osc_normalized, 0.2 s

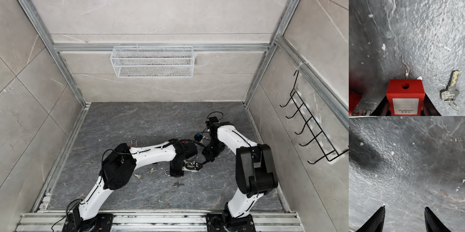R 292 -256 71, 0 0 -100, 71 -70 0, 52. L 229 -76 15, 0 0 -100, -100 0 0, 38. Camera -120 -65 880, 65 0 -76, 0 -100 0

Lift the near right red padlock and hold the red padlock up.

[0.000, 0.000, 0.000, 0.000, 0.000, 0.000, -0.10, 0.001, 0.006, 0.134, -0.011, 0.003, 0.000, 1.00]
